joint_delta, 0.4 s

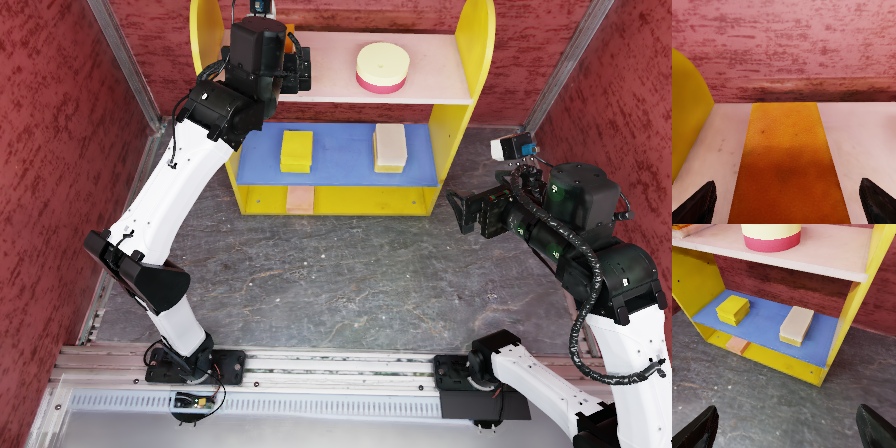R joints 21 46 79 -57 -4 -1, 210 -209 401, 82 38 -42, 42 -91 0, 90. L joints -31 97 120 -43 -31 -11, 432 135 471, 95 1 -30, 1 -100 0, 91. Camera -191 22 923, 53 -1 -85, 2 -100 2

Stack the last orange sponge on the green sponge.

R500500500500500500501 L448437471453451481501
